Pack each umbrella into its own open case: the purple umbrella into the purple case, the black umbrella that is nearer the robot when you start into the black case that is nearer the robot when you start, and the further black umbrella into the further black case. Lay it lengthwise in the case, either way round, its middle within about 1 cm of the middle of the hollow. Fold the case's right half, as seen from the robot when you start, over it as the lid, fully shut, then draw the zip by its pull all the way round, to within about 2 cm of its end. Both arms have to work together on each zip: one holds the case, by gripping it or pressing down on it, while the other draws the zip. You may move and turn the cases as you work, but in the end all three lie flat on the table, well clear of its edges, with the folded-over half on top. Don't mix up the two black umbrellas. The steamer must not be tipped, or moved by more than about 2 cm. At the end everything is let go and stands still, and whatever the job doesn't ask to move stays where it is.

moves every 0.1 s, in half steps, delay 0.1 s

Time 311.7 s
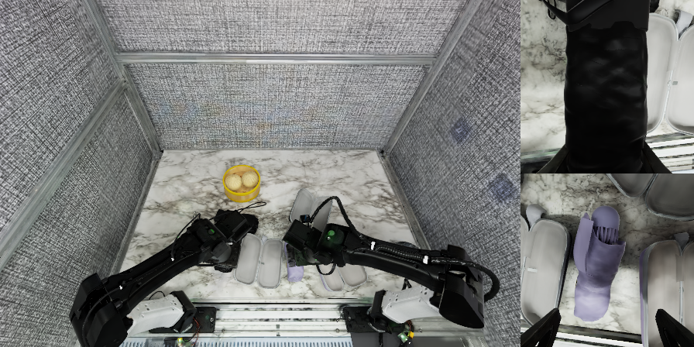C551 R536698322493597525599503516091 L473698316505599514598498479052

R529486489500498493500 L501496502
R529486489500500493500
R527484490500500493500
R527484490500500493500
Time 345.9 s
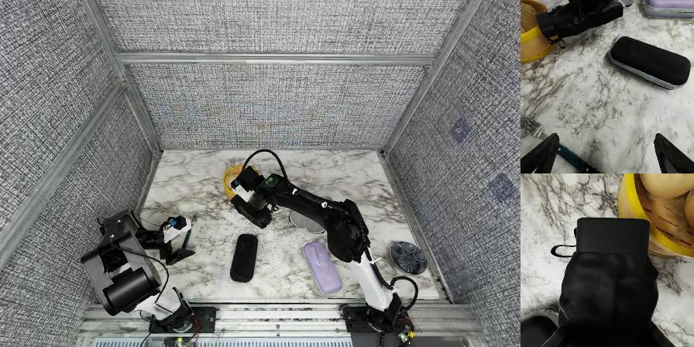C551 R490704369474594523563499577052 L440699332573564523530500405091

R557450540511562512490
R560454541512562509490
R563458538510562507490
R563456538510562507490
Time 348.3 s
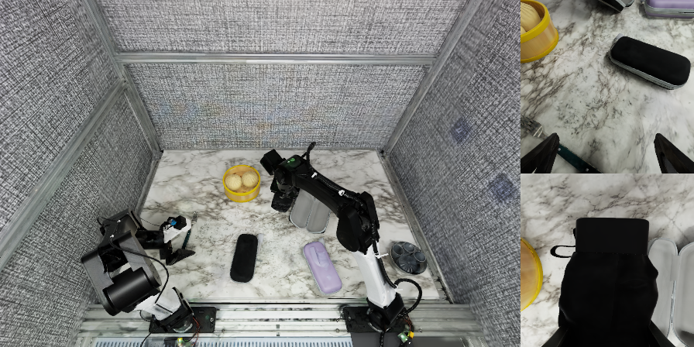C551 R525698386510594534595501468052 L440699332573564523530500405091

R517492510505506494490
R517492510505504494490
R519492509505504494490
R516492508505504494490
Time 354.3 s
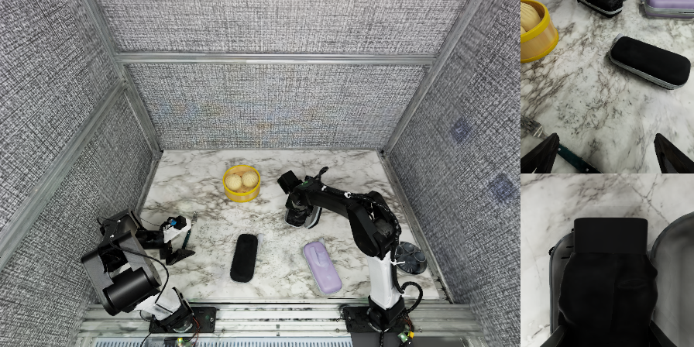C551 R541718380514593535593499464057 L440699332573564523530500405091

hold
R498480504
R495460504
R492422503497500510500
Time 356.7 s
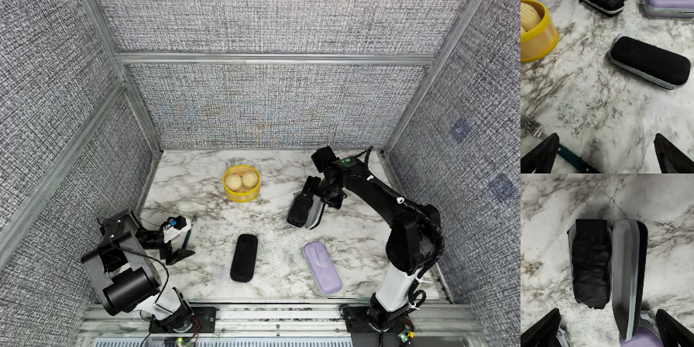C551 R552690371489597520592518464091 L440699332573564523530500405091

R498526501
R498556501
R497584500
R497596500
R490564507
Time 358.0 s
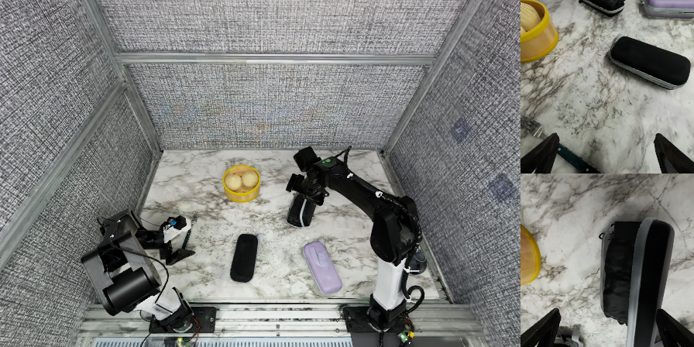C551 R536695379485596525592523469091 L440699332573564523530500405091

R482546506490510490500
R490548507491510492500
R490550510494508492500
R487548509495506494500
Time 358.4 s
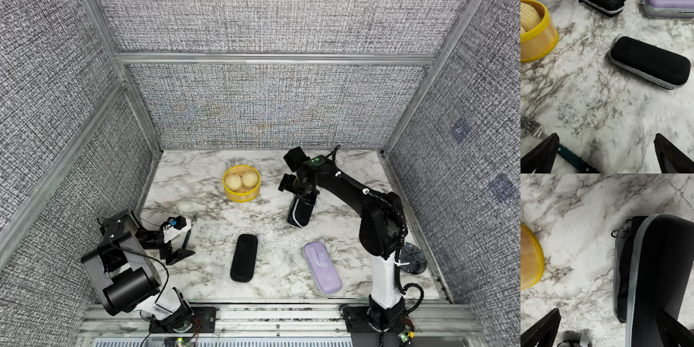C551 R531698380486597522592521467091 L440699332573564523530500405091

R494540509497506492500
R497534510498506494500
R499532513499506496500
R498536511499506496500
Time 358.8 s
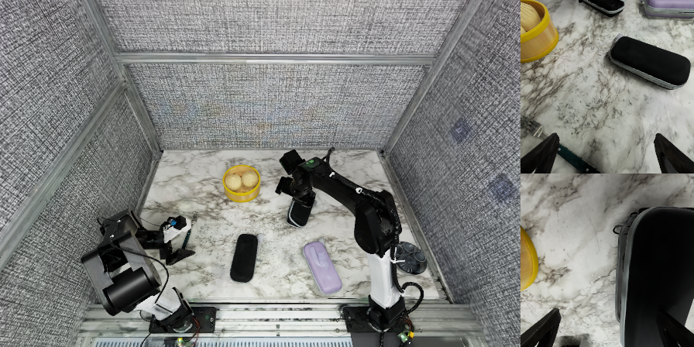C551 R529702380487597520592519467091 L440699332573564523530500405091

R500540510498506494500
R499544508498506494500
R500544507497506492500
R504538505497506492500
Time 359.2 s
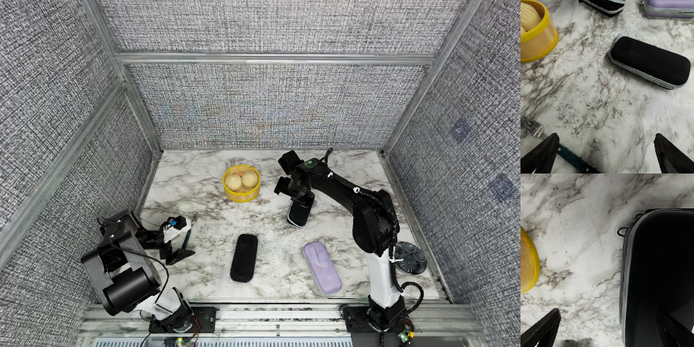C551 R528703381486597521592520467091 L440699332573564523530500405091

R508534504497506492500
R510530503497506492500
R510528503497506492500
R511528502497506492500
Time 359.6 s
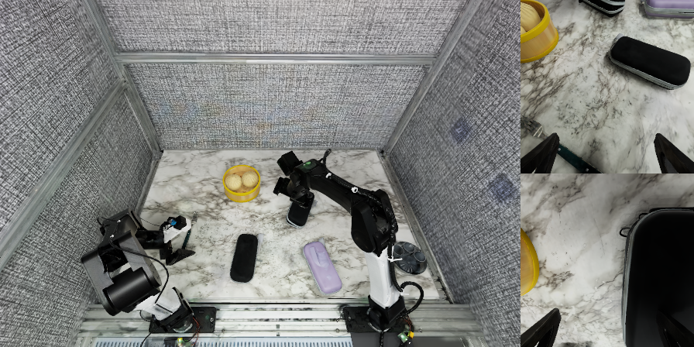C551 R527704381487597521592520466091 L440699332573564523530500405091

R511528502497504492500
R508526501498504494500
R507518500
R506512498
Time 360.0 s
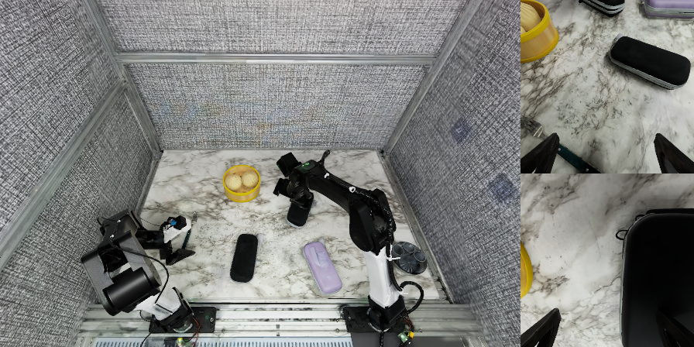C551 R528707382489597521592518465091 L440699332573564523530500405091

R505508496
R504506495
R502504496
R502502496
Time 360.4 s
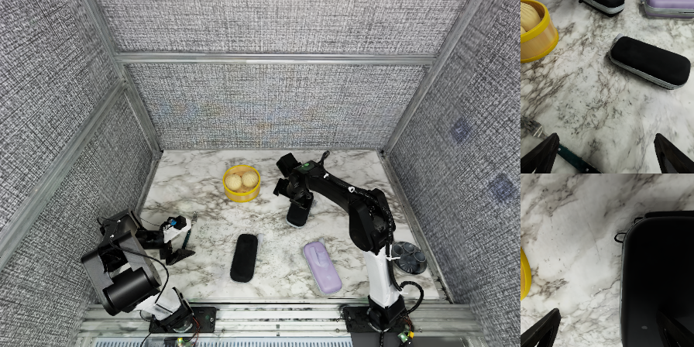C551 R528707382489597522592518464091 L440699332573564523530500405091

R502502496
R502502496
R502502496
R502502496
R502502499
R502502499
R502502499
hold
R499472496
R499442496
R476430463496494498500
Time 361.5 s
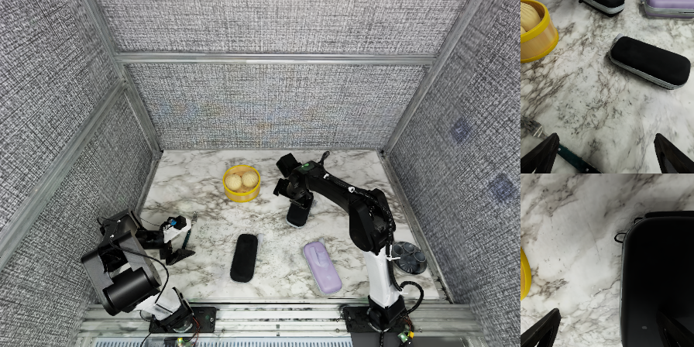C551 R529707382490597521592517464091 L440699332573564523530500405091

R446424440498490497500
R417442404496484495500
R404450382498482494500
R403454378501484494500
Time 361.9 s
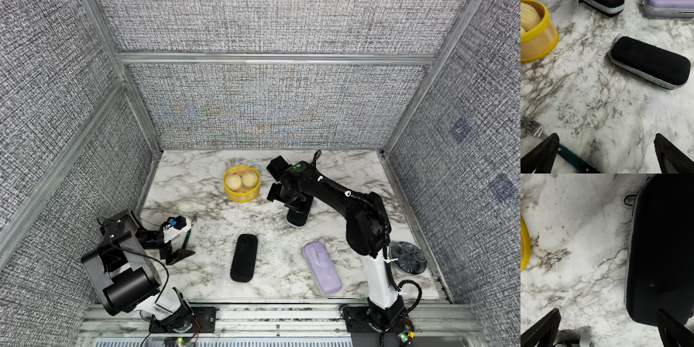C551 R518704368494599514596510472091 L440699332573564523530500405091

R408452384504486495500
R412452386504488495500
R410452390502488496500
R408458391502490496500
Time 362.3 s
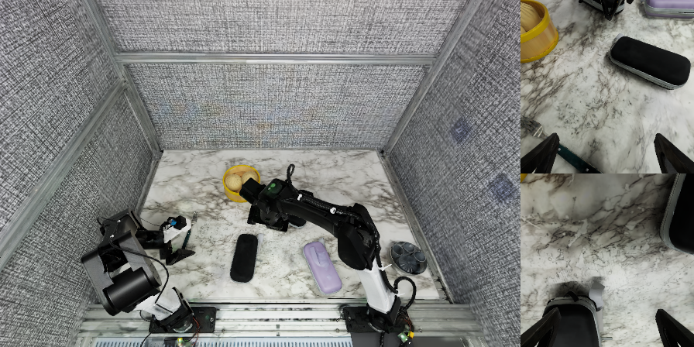C551 R502701346496599511599506484091 L440699332573564523530500405091

R410476387498490491500
R429490400496492488500
R444490414496494488500
R476486453498498491500
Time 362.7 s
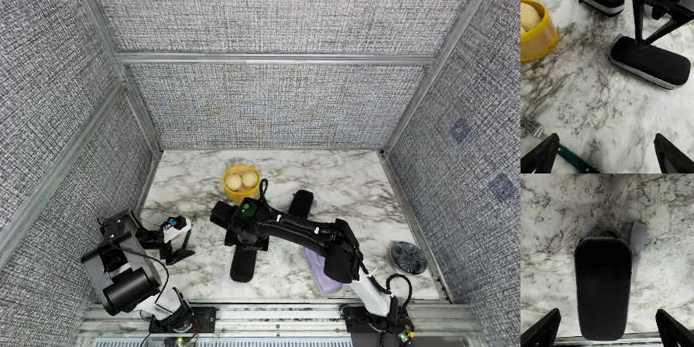C551 R487701330498600509600503493091 L440699332573564523530500405091

R497480485
R510480503503506498500
R506480508
R503480510
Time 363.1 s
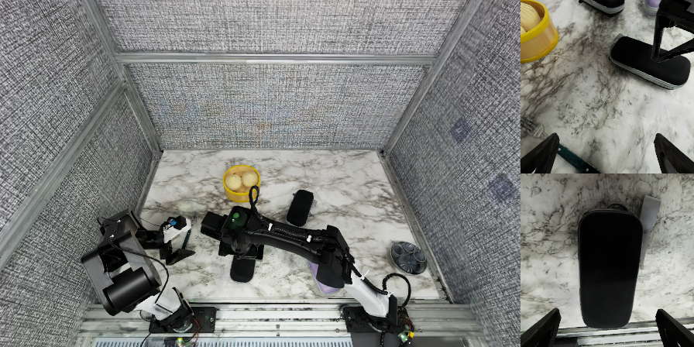C551 R485701325501600508600500493091 L440699332573564523530500405091

R502480509
R502480509
R500484507
R501490504
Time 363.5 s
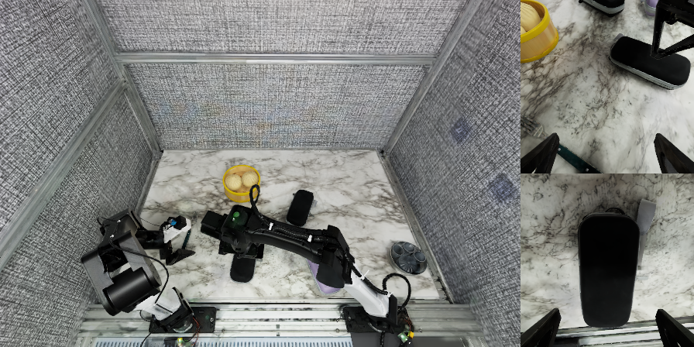C551 R485700325501600509600500492091 L440699332573564523530500405091

R500492503
R497492500
R497492500
R497494500
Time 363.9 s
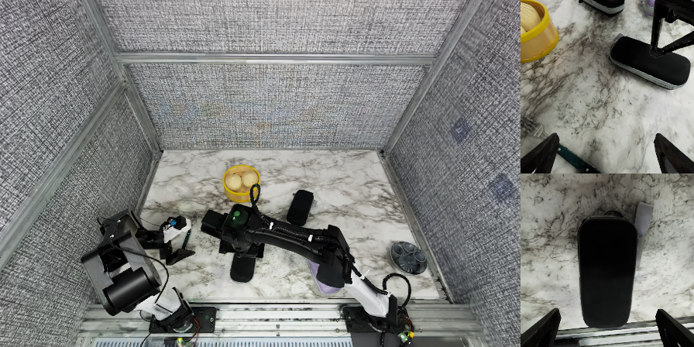C551 R485699326501600510600499492091 L440699332573564523530500405091

R499494498
R499496498
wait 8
R499524513485498503500
R499548526474496505500
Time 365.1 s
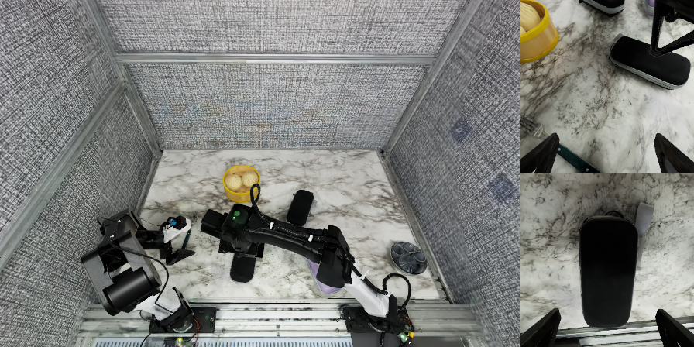C551 R485699326501600510600500492091 L440699332573564523530500405091

R499552526471496504500
R496572518477496502500
R489584498484494499500
R487592485489492498500
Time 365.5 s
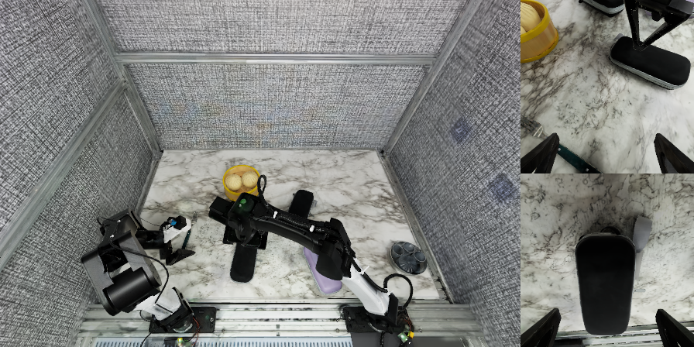C551 R487702332497600502599503489091 L440699332573564523530500405091

R488588484490492497500
R488572487492494499500
R486562488493494500500
R489560488493494498500
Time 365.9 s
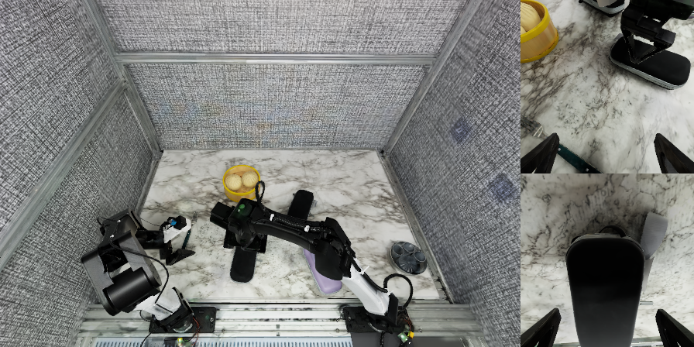C551 R487708331498600500599502490091 L440699332573564523530500405091

R493562488492494496500
R495562486492494496500
R498566487491494494500
R499568486491496494500
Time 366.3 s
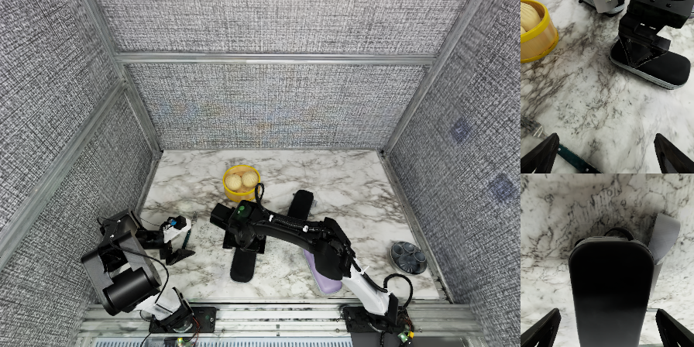C551 R486711331497600501599503491091 L440699332573564523530500405091

R497562485492496496500
R499558486491496494500
R499550486491496494500
R498546487491496494500
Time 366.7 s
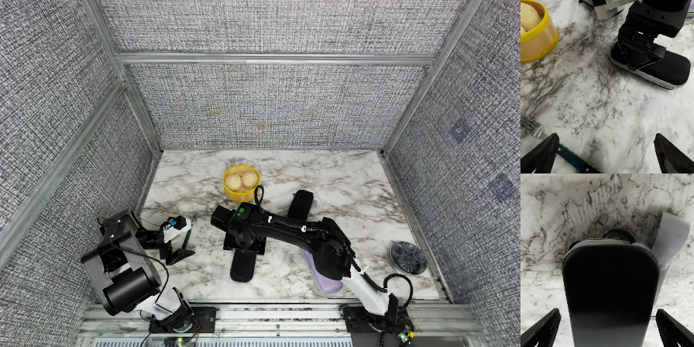C551 R486713331496600501599504491091 L440699332573564523530500405091

R499546486491496494500
R499546486491496494500
R499540488494496495500
R500526490495496496500
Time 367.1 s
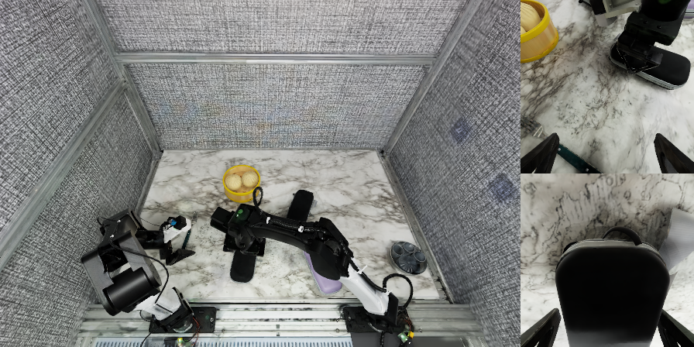C551 R486716331498600499600502491091 L440699332573564523530500405091

R500512493
hold
hold
hold
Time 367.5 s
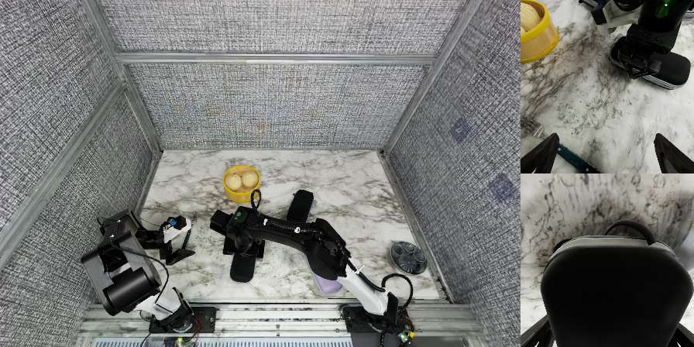C551 R485719330499600497600501493091 L440699332573564523530500405091

R503500500500500500464
R503500500500500500464
R501498502500500500474
R501500502500500500474
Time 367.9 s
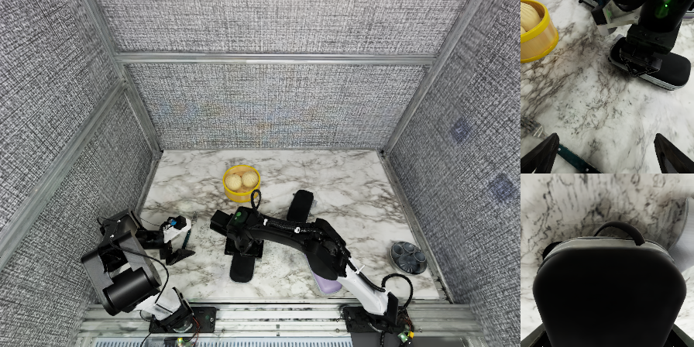C551 R485719330499600497600501493082 L440699332573564523530500405091

R503500500500500500474
R501478502
R501460502
R504448502500490500490
R504438502501478502490
R507446502502456503490
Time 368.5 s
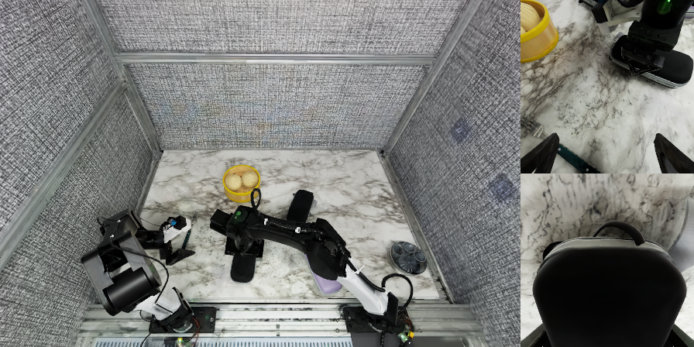C551 R486717329500600496600500495082 L440699332573564523530500405091

R511454502502438503490
R514456505502424503490
R515456504502418506490
R514450505503414508490
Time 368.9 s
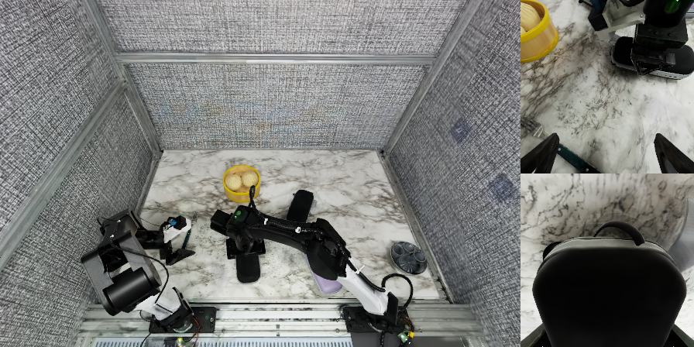C551 R488718328504600494596498528082 L440699332573564523530500405091

R512444509503414510490
R507440512505414514490
R506442515503414515490
R506444515503414515490
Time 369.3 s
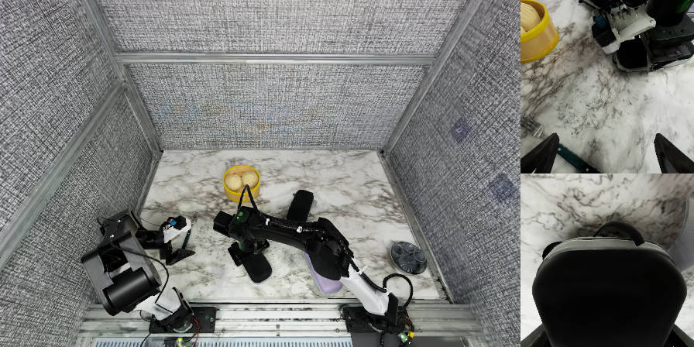C551 R491718328507600494579498561082 L440699332573564523530500405091

R503444515503414515490
R503446515505412514490
R502448513505412514490
R502448513505412514490
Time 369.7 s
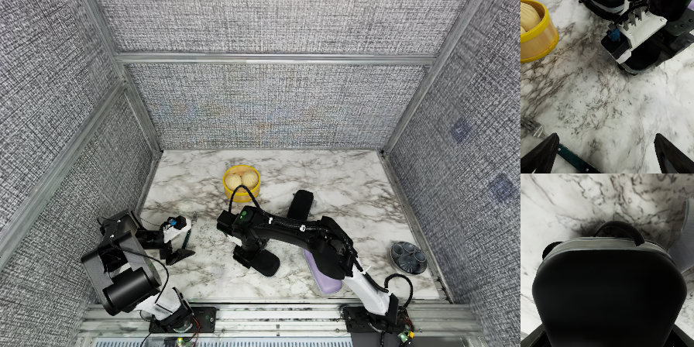C551 R494718328508600494548501588082 L440699332573564523530500405091

R501450514505414514490
R502470516505436514490
R502490516505458514490
R499498516507478512490
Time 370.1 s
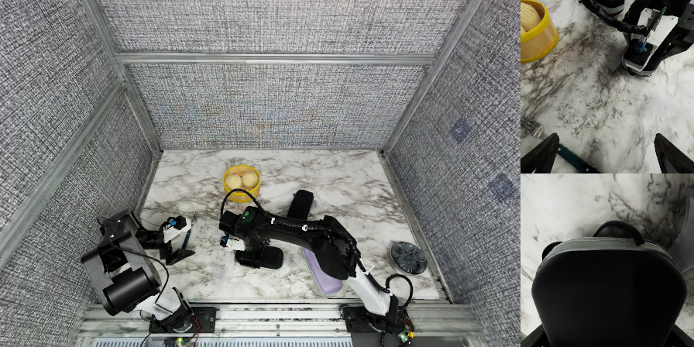C551 R495718328507600496512503599082 L440699332573564523530500405091

R495506511504488509490
R494502509505494506490
R493500508504496505490
R494500509
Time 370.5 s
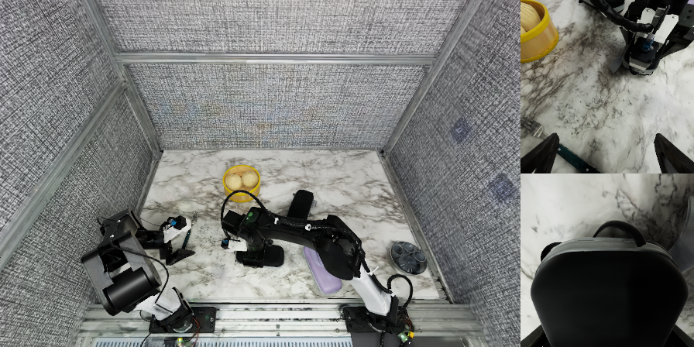C551 R496719329505600498505502600082 L440699332573564523530500405091

R493500508
R494500509
R493500508
R493500508
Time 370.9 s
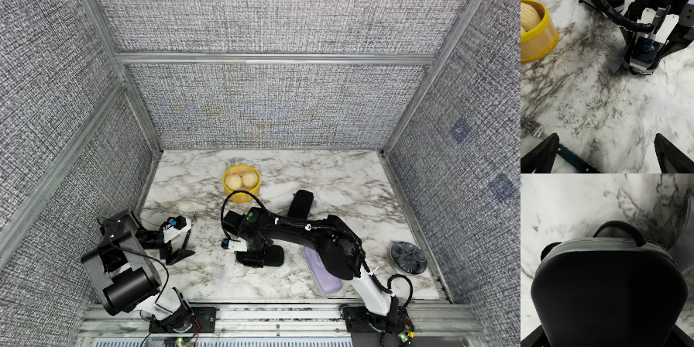C551 R496719329505600498504502600082 L440699332573564523530500405091

R495502506
R496500508
R498500507
R498500507
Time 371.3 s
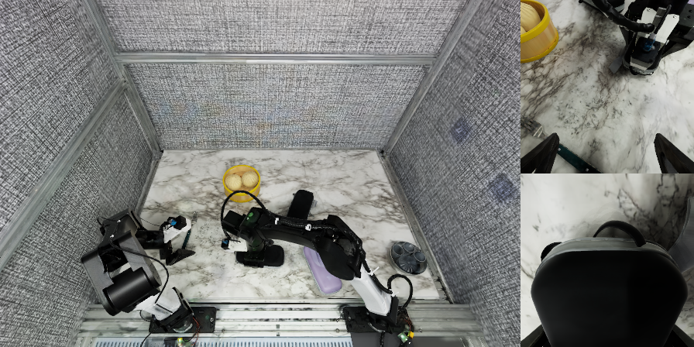C551 R496719329504600498504502600081 L440699332573564523530500405091

R496500505
R496500505
R496500505
R496500505
R496500505
R496500505
R496500505
R496500505
R496500505500502503514
R498500504500502503511
R498500504501502502510
R505496496
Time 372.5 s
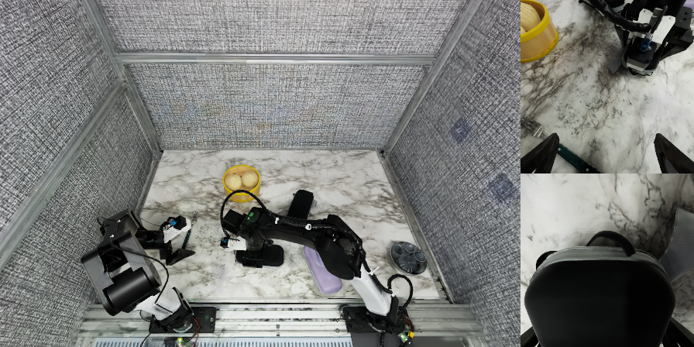C551 R494719331501600500504500600091 L440699332573564523530500405091

R507496492
R507496492
R507458492
R506420491
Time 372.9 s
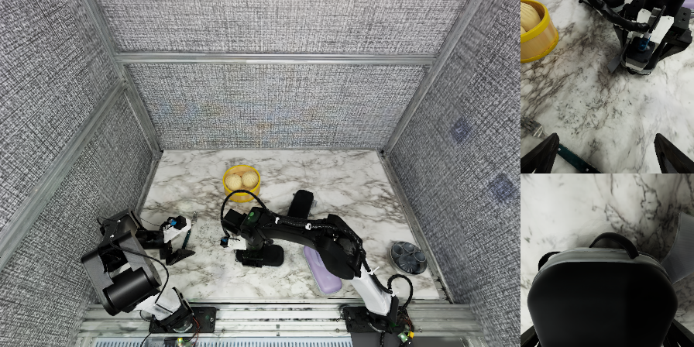C551 R494719331501600500505500600091 L440699332573564523530500405091

R502396493
R504390495
R518418504494476502500
R528442514492450506500
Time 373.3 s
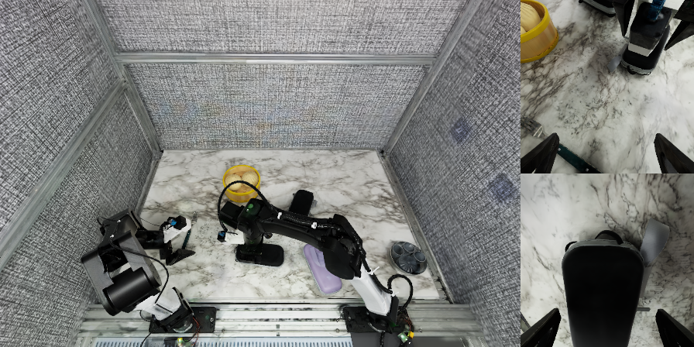C551 R493708332501600500504500600091 L440699332573564523530500405091

R533464528489424513500 L520502497500508497500
R529470536487408519500 L540506498501516494500
R523474535486398525460 L572510497502526489500
R518476531485390526460 L591514495503532483500
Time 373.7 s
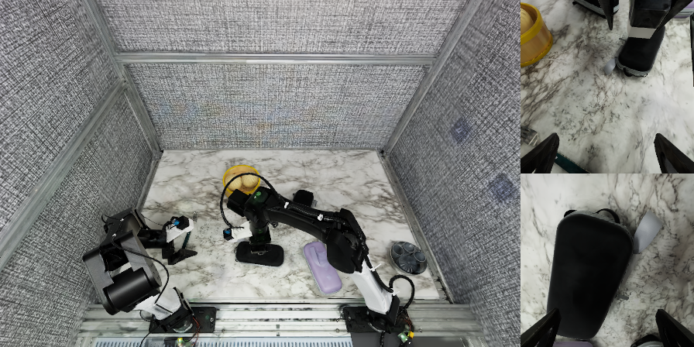C551 R498706338500600495473505596083 L444699332575564518524500403091

R515480527484386529460 L602516497503534480500
R511484529484386529476 L603516501505534479500
R515498527481386524485 L601514505505532479500
R519508523478384521500 L600514508505532479500
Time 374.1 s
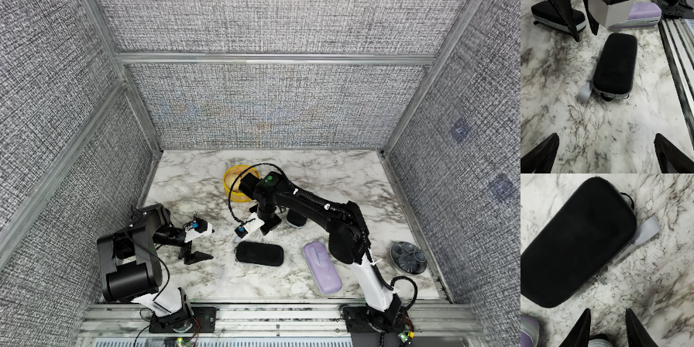C551 R501703347492599489430502571031 L460702330581558500501498400091

R517506503481414514500 L588512508506526481500
R516500481484444509500 L574508510504520482500
R511492467485470503500 L543502515505510486500
R502490469488484504500 L522498516505502489500
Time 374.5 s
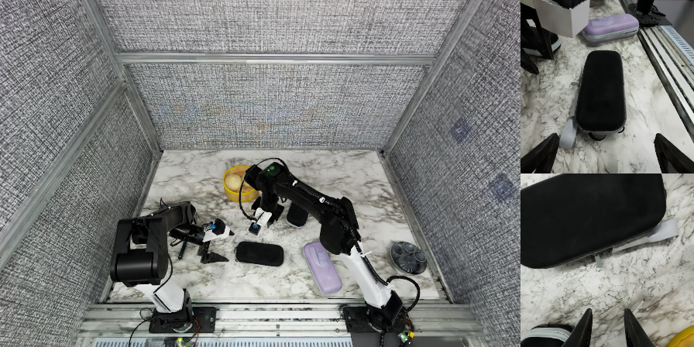C551 R503705353491598482408499540030 L474705329584552484482499402091

R500490473490490503500 L506494518505496494500
R499492476491494502500 L503492518506496495500
R500492480493496500500 L503492515505496496500
R499494486 L502492513505498496500
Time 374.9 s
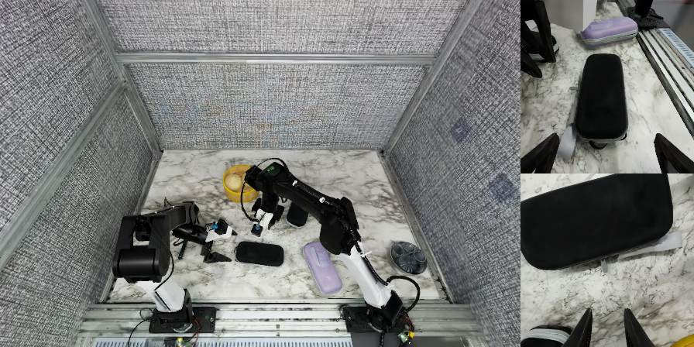C551 R503705351492597478406500535030 L476705329585550484482499402091

R498494491 L501492512505498496500
R499496498 L502494509
L501498504
R500496503
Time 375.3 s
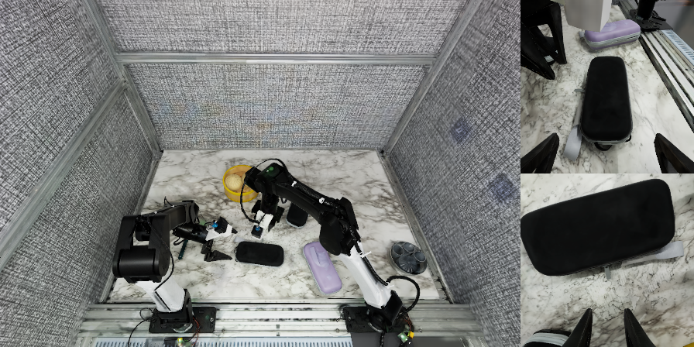C551 R503704349492597476406501534030 L476704331586549485483501402091

R498496504
R498496504
R500496503
hold
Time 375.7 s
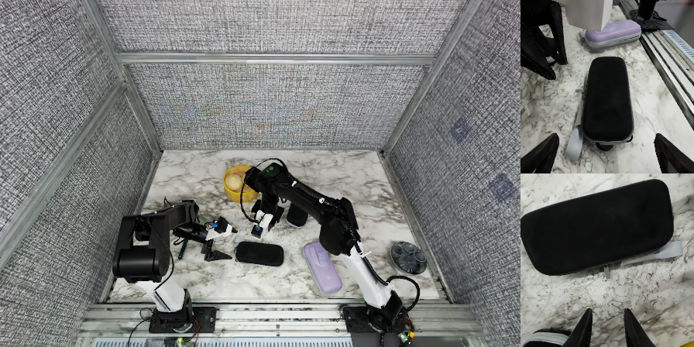C551 R503704349492597476406500534030 L476704331586549486483502402091

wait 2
R497520492502496499500 L516514495
R497538485502492499500 L531528492500498500500
R495540484502492499500 L530528490
R490534490504492502500 L531528492
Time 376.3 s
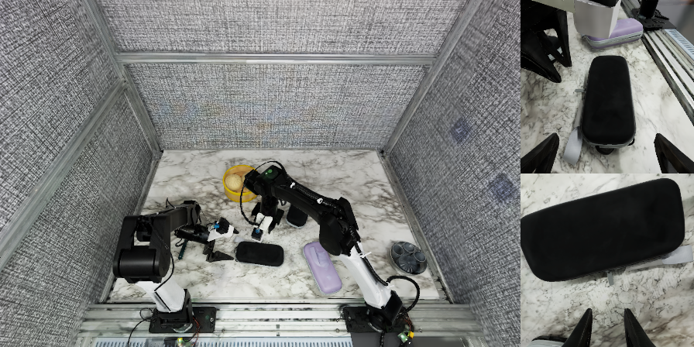C551 R504708346494596474406504533030 L478707330586549486483501401091

R488524501508494507500 L528524504
R490524503508496507500 L527526503
R491522502508496507500 L524524499
R488512504508496507500 L518518501
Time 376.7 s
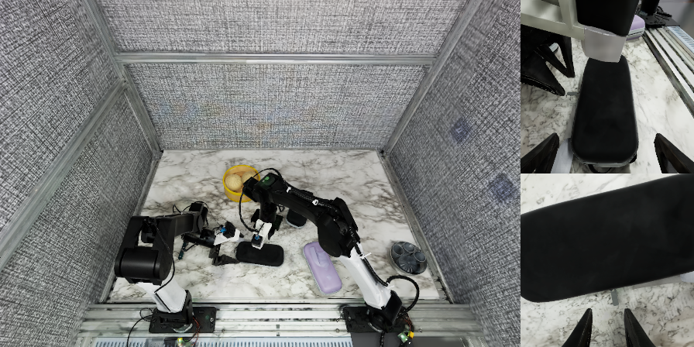C551 R504714344496596473405504531030 L482711329586550486484501401091

R490508503508496507500 L516516501
R491506504508498507500 L514516499
R494510502506498505500 L516518495
R493510500505498504500 L515520494
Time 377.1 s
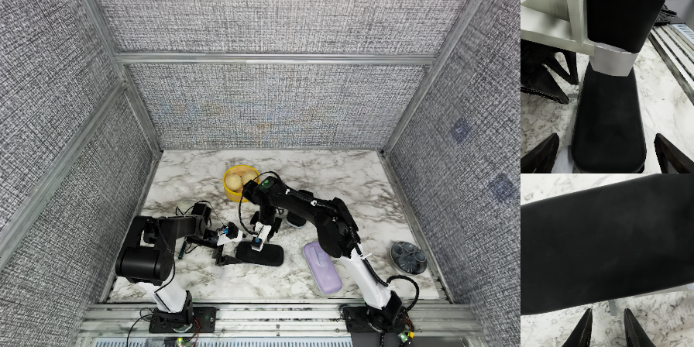C551 R503717344495596474405503531030 L484712330586550488485502401091

R491508502505498504500 L515520494
R494504502505498504500 L511516495
R497502502 L506514495
L502512493
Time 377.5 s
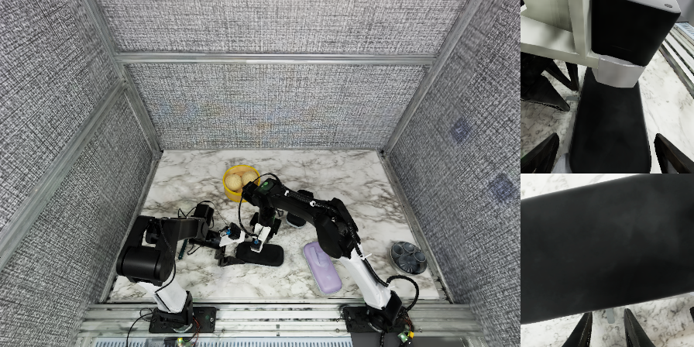C551 R502718344494597475405502530030 L486714330586550488485503401091

R498498504 L503512490
L503512490
L503512490
R500496503 L503510490
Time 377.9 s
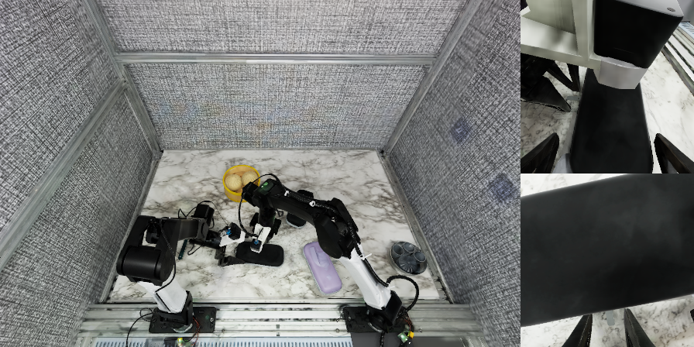C551 R502719344494597475405502530030 L486714330586550488485503401091

R500496503 L502506493
R500496503
hold
hold
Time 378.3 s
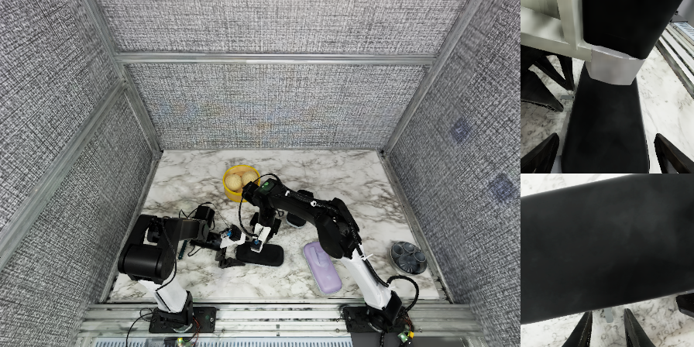C551 R502718344493597476405500530030 L486715329586549487485501401091

hold
hold
hold
R500502500500500500470 L500500500498498501469
